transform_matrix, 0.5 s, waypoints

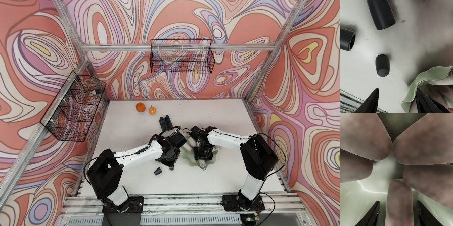R 221 -116 36, -14 2 -99, -1 -100 -2, 51. L 201 47 89, 13 -19 -97, 88 -42 20, 54. Camera -119 65 896, 63 0 -78, -1 -100 -1
right matrix: 0.991 -0.011 -0.135 0.221 -0.007 -1.000 0.025 -0.116 -0.136 -0.024 -0.990 0.036; gripper: 0.051
left matrix: 0.451 0.883 0.133 0.201 0.886 -0.424 -0.185 0.047 -0.107 0.201 -0.974 0.089; gripper: 0.054

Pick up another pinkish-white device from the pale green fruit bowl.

right matrix: 0.991 -0.011 -0.134 0.221 -0.007 -1.000 0.024 -0.116 -0.134 -0.023 -0.991 0.036; gripper: 0.050
left matrix: 0.451 0.889 0.078 0.188 0.889 -0.439 -0.130 0.054 -0.081 0.127 -0.989 0.080
